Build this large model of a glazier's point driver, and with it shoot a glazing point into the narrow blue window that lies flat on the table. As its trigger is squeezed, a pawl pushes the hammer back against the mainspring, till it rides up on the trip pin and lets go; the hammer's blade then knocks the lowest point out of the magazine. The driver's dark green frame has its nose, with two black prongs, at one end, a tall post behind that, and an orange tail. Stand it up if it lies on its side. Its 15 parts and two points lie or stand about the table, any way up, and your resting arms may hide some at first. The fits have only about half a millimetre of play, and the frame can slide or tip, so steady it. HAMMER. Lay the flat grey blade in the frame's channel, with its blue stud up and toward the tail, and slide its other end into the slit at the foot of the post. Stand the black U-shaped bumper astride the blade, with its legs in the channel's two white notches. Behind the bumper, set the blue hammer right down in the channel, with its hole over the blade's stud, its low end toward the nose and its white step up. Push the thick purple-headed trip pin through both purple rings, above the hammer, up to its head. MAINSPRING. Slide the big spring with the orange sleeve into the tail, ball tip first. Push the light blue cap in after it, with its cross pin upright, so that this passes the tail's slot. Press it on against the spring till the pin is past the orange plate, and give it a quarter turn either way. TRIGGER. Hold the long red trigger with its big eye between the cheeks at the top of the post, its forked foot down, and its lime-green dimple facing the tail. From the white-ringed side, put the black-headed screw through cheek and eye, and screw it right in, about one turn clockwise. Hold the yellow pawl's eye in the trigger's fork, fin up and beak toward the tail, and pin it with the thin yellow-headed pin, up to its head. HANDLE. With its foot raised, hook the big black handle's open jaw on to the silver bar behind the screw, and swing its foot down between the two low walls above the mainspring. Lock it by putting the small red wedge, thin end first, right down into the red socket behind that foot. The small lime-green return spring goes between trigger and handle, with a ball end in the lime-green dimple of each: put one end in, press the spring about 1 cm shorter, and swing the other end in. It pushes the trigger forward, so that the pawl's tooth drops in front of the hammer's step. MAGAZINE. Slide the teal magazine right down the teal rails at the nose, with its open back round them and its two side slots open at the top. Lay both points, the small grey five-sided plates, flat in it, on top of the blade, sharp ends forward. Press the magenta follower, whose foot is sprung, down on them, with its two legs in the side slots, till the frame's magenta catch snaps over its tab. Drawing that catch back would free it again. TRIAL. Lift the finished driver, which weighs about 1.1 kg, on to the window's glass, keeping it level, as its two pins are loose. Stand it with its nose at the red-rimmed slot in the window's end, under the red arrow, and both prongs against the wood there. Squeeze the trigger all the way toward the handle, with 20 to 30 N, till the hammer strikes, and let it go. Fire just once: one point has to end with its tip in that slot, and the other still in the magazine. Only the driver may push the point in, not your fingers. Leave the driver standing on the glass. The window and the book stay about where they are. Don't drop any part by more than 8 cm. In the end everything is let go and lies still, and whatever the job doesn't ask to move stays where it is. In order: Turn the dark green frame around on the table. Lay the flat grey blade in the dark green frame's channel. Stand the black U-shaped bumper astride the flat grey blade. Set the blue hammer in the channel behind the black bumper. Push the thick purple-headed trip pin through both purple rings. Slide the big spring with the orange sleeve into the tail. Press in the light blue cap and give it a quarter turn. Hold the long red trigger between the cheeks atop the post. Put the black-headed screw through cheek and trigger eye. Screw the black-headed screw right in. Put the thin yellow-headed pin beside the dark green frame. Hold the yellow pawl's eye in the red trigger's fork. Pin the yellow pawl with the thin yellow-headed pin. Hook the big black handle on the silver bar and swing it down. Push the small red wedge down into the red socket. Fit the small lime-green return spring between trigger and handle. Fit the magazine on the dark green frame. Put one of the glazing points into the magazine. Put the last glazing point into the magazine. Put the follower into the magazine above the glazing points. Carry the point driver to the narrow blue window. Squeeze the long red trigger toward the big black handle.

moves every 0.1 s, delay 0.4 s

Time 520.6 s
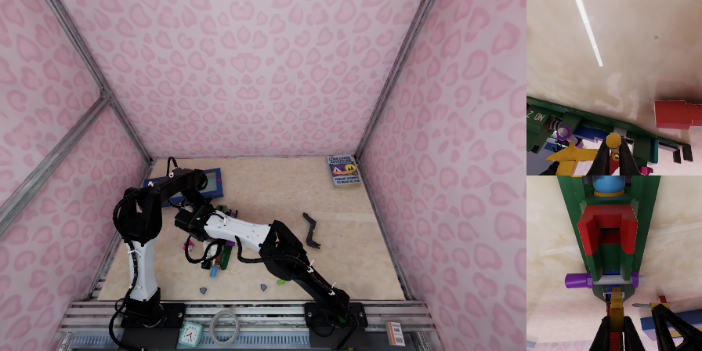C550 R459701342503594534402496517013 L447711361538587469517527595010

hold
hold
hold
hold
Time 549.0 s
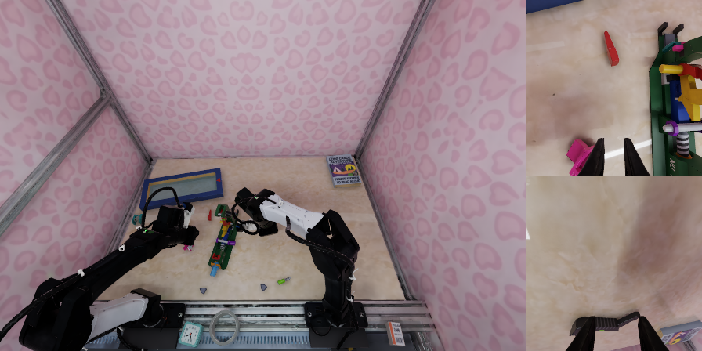C550 R510700352519595525490477597039 L434703345524584549596484478019

R515501498499529511500 L504480518512501498500
R515501497499529511500 L504482516511500498500
R515502496499529511500 L503485513508500499500
R515501497499529511500 L502490509505500499500
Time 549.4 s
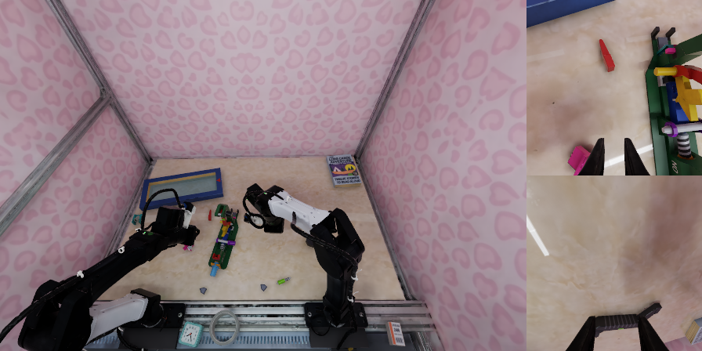C550 R517701354519596519518478596039 L435702347526582551596486475019

R514501498499529511500 L501494505
R513500498499529511500 L501496504
R513501497499529511500 L500497503
R513502497499529510500 L500498502
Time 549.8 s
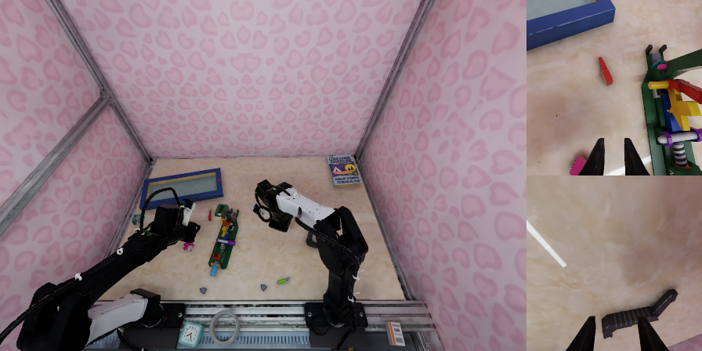C550 R524703355519597513544479587039 L435699350527577557595486473019

R513502497499530510500 L500498501
R513502498499530510500 L500498501
R513503498499530510500 L500498501
R513504497499529509500
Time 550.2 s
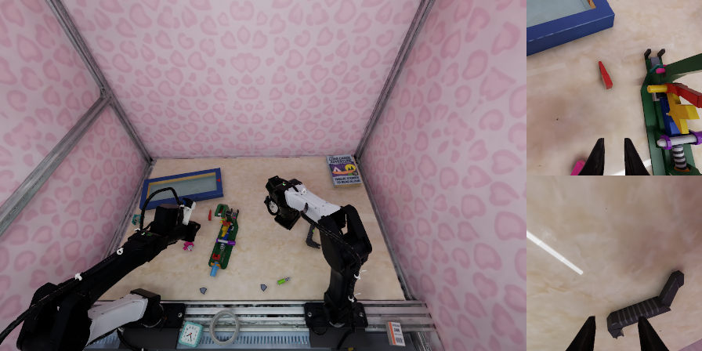C550 R530704357517598509565482574039 L436698350527577558595486473019

R512505497498529509500
R511505498498529509500
R511506499498529509500
R511506499498530508500
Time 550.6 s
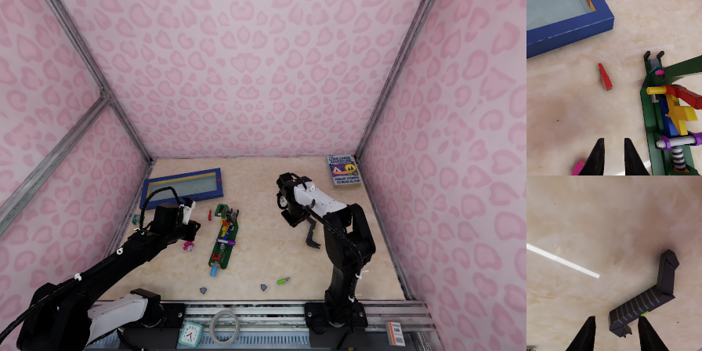C550 R537705358515599504586485549039 L436698351528576559595486473019

R511508499497529508500
R511509499496529508500
R511509500496529508500
R509507501497528508500
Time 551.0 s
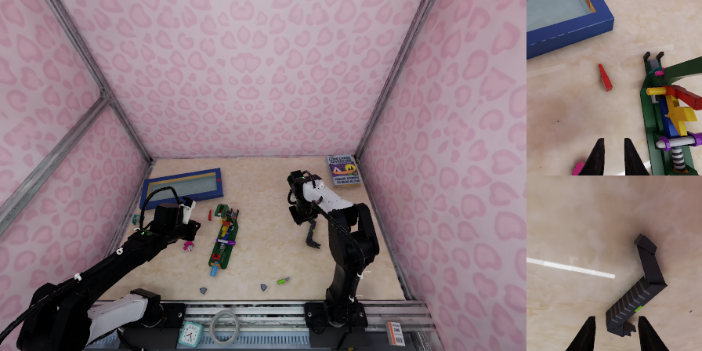C550 R544705360511599501597489524039 L436698351528576559595486473019

R506504501498525508500
R502502502499521507500
R500501502499517507500
R500501502499516507500
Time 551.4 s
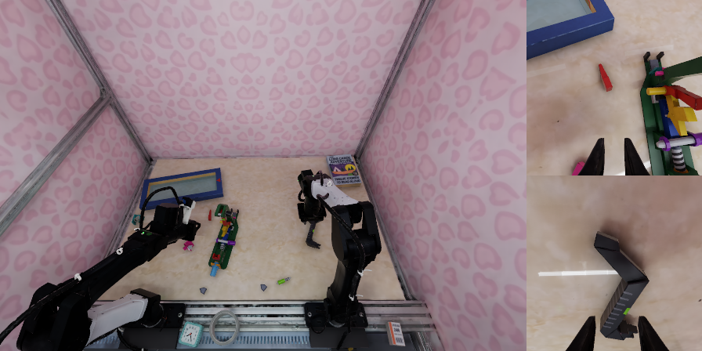C550 R550708360508600495600492497039 L436698351528576559595486473019

R500502501499515507500
R500501501499514506500
R499501501499512506500
R498501502499512506500
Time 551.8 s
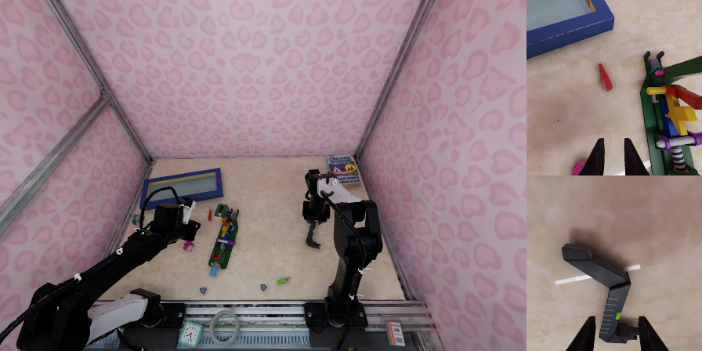C550 R553709360505600494598494481039 L436698351528576558595486473019

R496501501499509505500
R495500501499506505500
R493500500499504505500
R493500500500503505500
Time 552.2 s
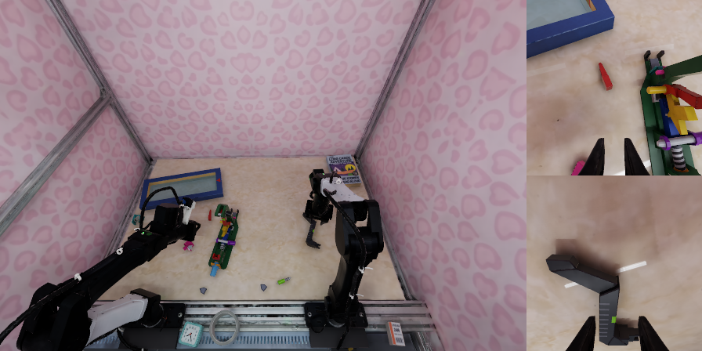C550 R556709361503600493595495469039 L436698351528577558595486473019

R493500499500503505500
R493500499500503505500
R494500499500503504500
R496500499500502503500
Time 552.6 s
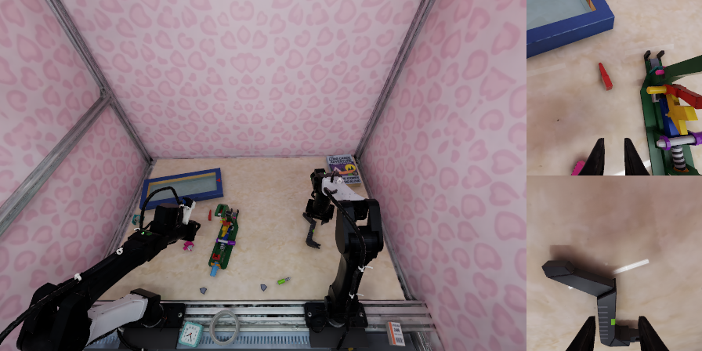C550 R556709361503600492594495466039 L436698351528577558595486473019

R498500499
hold
hold
hold
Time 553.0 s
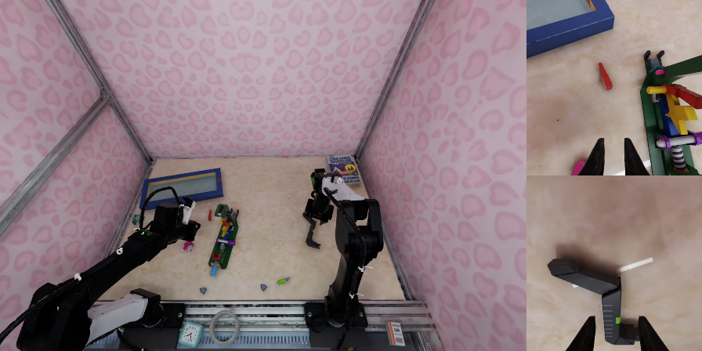C550 R555709361499600492593498464039 L436698351528577558595486473019

hold
R499502499
R498504499500499499500
R497508498
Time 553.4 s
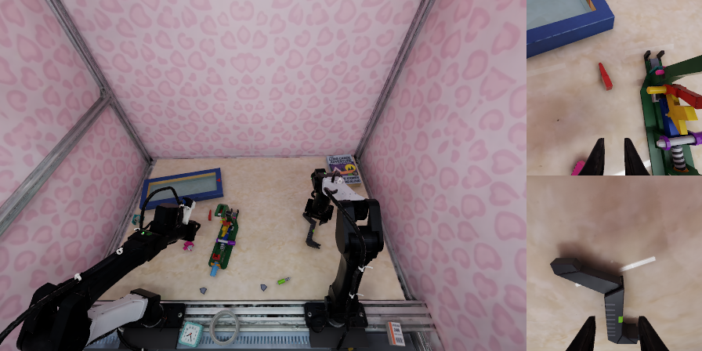C550 R554709361498600492593499463039 L436698351528577558595486473019

R496511499
R497514499
R497515500
R497514501
R497514501
R497513502
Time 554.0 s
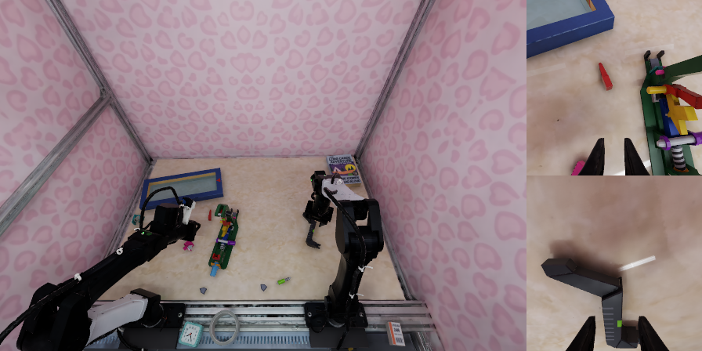C550 R554712360498600491593499463039 L436698351528577558595486473019

R498514501
R498512501
R498511500
R498510500
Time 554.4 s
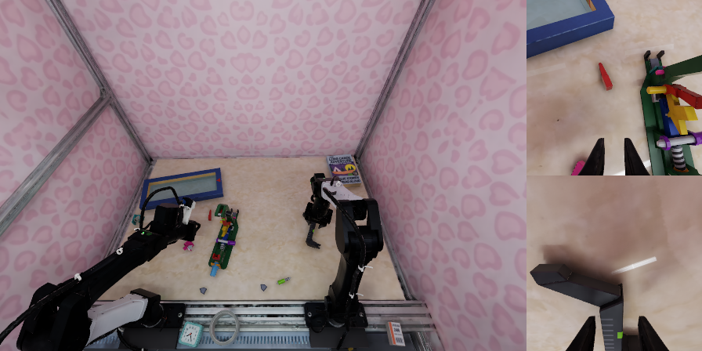C550 R554715360498600492593499462039 L436698351528577558595486473019

R498509500
R498507500
R498506500
R498505499
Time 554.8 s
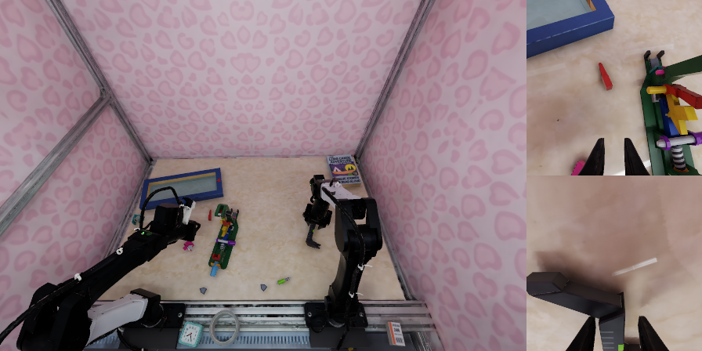C550 R554717360498600493593499462039 L436698351528577558595486473019

R498505499
R498505499
R498505499
R499503499
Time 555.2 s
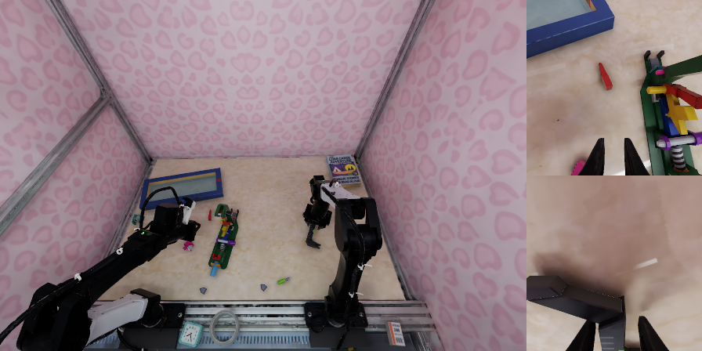C550 R554718360498600493593499462039 L436698351528577558595486473019

hold
hold
hold
R500500500500500499460
R500500500500499499460
